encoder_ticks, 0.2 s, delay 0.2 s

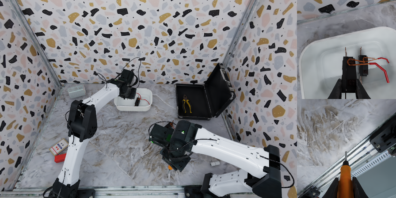R joints 63 73 68 -85 0 107, 87 -134 181, -1 -1 -100, -71 -71 1, 20. L joints -27 136 121 -42 -7 -8, 543 65 108, 55 -13 -83, -25 -97 -1, 23. Camera -145 -12 855, 66 -4 -75, -3 -100 3
2760,2879,2826,1077,2044,3268,20,1744,3593,3420,1574,1965,1953,23

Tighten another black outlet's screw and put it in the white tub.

2760,2879,2826,1077,2044,3268,0,1749,3604,3364,1637,1970,1951,0
